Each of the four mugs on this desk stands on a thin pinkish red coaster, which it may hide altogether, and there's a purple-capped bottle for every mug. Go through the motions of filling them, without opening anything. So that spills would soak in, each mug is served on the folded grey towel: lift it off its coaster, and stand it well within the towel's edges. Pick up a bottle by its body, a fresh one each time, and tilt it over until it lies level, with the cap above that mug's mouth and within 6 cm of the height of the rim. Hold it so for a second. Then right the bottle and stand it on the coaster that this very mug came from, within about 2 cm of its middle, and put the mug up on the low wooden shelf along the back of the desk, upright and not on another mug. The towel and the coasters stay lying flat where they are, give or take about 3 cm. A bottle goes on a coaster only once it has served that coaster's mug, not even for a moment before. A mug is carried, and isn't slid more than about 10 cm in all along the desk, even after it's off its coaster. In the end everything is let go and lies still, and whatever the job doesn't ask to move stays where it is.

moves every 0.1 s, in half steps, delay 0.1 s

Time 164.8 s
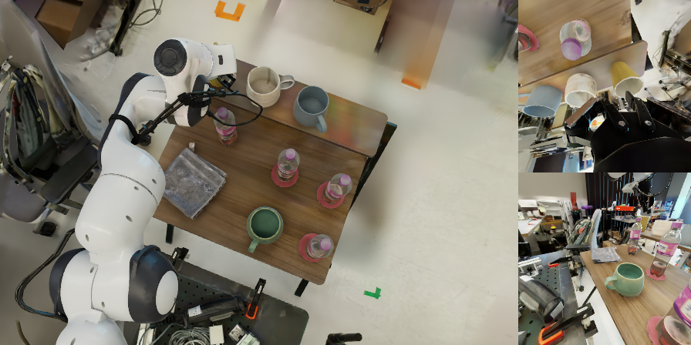C576 R476752385521589541425488565044e439673243

R542510400498522510500
R541514398500522510500
R540518393500522510500
R528514414501518508500
R526516413501516508500
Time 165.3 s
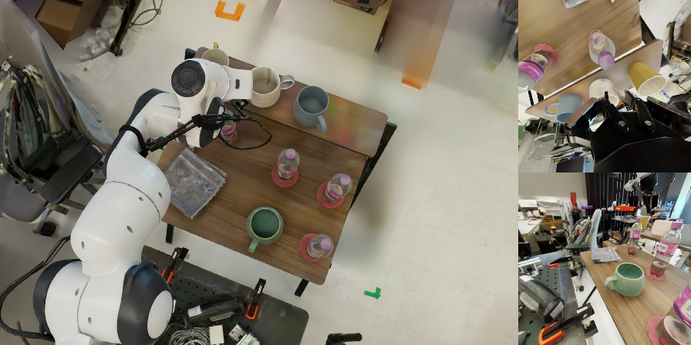C576 R486754370522590537436484575044e439662237

R524516411501516508500
R529520406501518508500
R523516419501516506500
R521518418501516506500
R519520416501516506500
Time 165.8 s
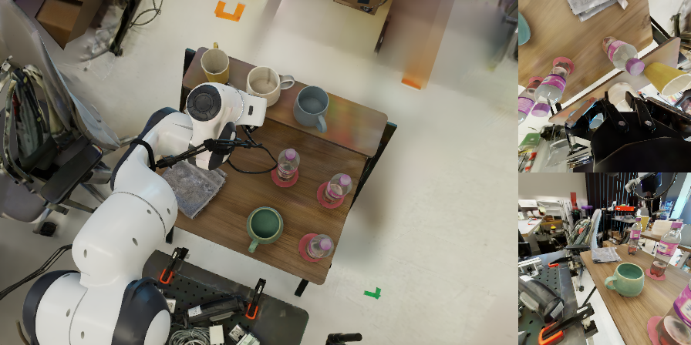C576 R493758356521591534446482582044e440655233

R523524409501518506500
R516518424501514504500
R515520419501514504500
R511522417503516505500
R514526409503518507500
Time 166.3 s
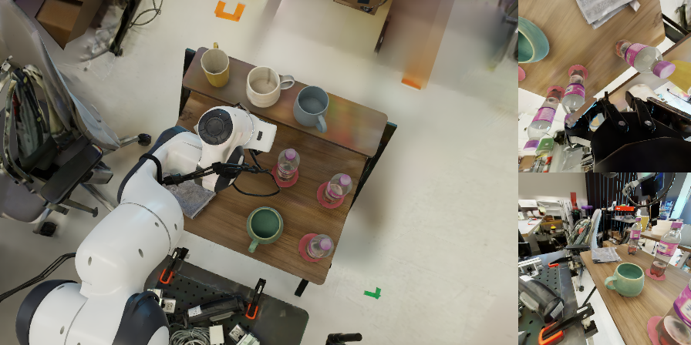C576 R498763343522592531456481588044e441651229

R510520424503514505500
R508520422501516504500
R504522419503516505500
R505526414503520505500
R501520427504514503500
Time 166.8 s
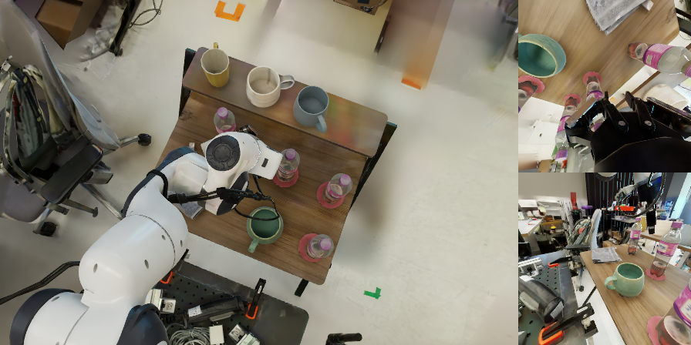C576 R502768331522593529465480592044e442648225

R497520424502516502500
R493522424502516502500
R493526415503520505500
R492520432504516503500
R491520427504514503500
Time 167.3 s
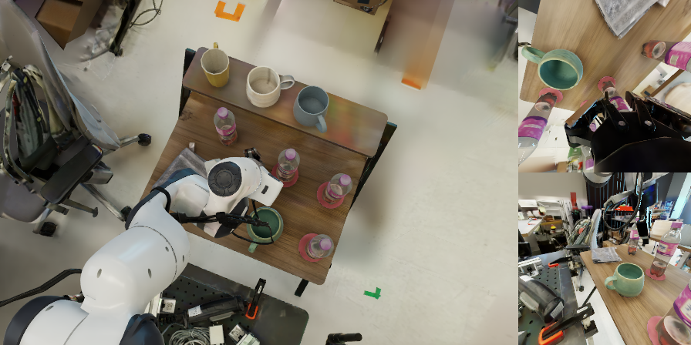C576 R503776315523594525479480596044e441645223

R489520427504514503500
R487520427504512503500
R485516438504510503500
R483510448504506501500
R483506460504504501500
